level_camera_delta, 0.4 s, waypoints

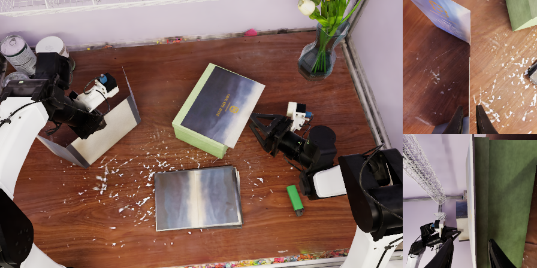R 124 771 404, -76 10 64, 6 99 -8, 44. L -270 732 386, 24 94 25, 72 0 -69, 18. Camera 874, -2 90 43, 100 2 0

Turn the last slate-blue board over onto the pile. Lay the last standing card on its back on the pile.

R491497519506503501501 L500500500500500500499
